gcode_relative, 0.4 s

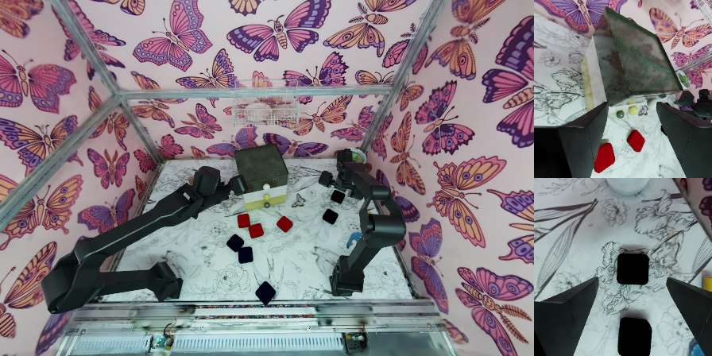R 374 -376 90, 34 -21 -92, -52 -85 1, 77. L 293 69 234, 71 -44 -55, -7 -82 57, 56. Camera -133 -50 799, 63 0 -77, -1 -100 -1

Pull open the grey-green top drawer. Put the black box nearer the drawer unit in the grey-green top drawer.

T1 G91 G1 X0.7 Y-2.2 Z-5.9 A-0.2 B0.6 C-1.5 S76.6
T2 G91 G1 X-5.1 Y-64.4 Z-21.5 A-7.5 B4.2 C0.4 S50.4
